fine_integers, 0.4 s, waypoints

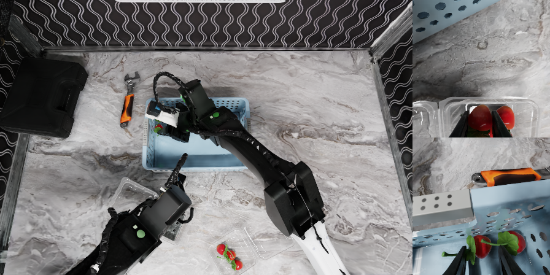R 467 143 22, 10 76 -65, 99 -15 -1, 38. L 220 113 35, 27 -13 -96, -41 -91 0, 25. Camera 179 29 772, 32 -2 -95, -1 -100 2
46748,14316,2177,-18485,-15810,-8442,3783,22032,11345,3493,29725,-6449,4493,2513

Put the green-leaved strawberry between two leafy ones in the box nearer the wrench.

46803,15207,1857,-18607,-15826,-8749,3238,21594,11856,2109,29858,-6624,4049,3746
